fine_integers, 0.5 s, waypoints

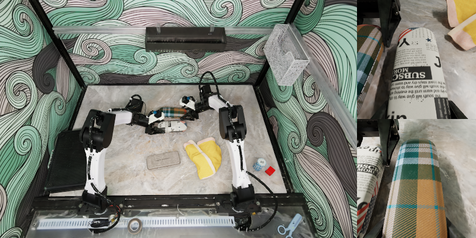R 487 -66 31, -1 86 -51, 100 0 -2, 60. L 399 44 29, 0 -86 -51, -100 0 1, 60. Camera -162 -30 933, 56 -1 -83, -2 -100 1
48720,-6581,3063,-15926,-15761,-8940,5988,39934,4373,2949,15941,-15794,8980,6002

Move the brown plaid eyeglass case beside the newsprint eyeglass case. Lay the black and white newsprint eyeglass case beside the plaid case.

49110,-6511,1999,-15584,-16082,-8728,4966,40164,4314,1761,15650,-16000,8851,4916
